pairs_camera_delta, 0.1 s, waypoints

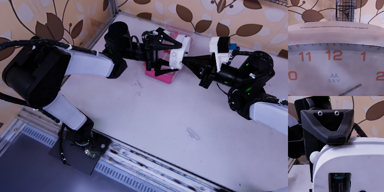R 131 -107 563, -91 -38 17, 41 -77 49, 0. L 98 -118 571, 96 20 -20, -6 -54 -84, 92. Camera 701, -1 -51 -86

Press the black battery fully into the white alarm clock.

R: position x=-9 y=-7 z=+9 rotation rx=+0.3 ry=+0.7 rz=+0.2 | L: position x=-1 y=-1 z=+0 rotation rx=+0.3 ry=+0.3 rz=+0.4 grip=-41
